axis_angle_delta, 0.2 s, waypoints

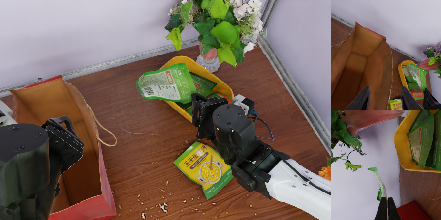R 444 -174 198, 94 6 -35, -35 12 -93, 5. L 383 125 347, 81 -11 -57, 20 -86 46, 46. Camera 154 -3 774, 44 -14 -89, -31 -95 -1

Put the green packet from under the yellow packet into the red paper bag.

right position: -1.3 2.3 3.8; rotation: 0.60 -0.71 0.36 5.2; gripper: 0.0
left position: 0.1 -1.1 0.6; rotation: -0.45 -0.70 0.56 8.2; gripper: 4.6
